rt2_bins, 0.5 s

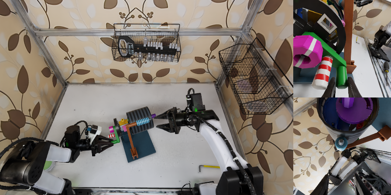R 267 -112 255, 12 91 -39, -62 -24 -75, 39. L 229 123 112, 16 -98 -15, -93 -20 32, 18. Camera -112 -78 901, 63 3 -78, 2 -100 -2

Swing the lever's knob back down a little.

0 128 128 128 128 128 128 146 126 127 128 129 129 129 218
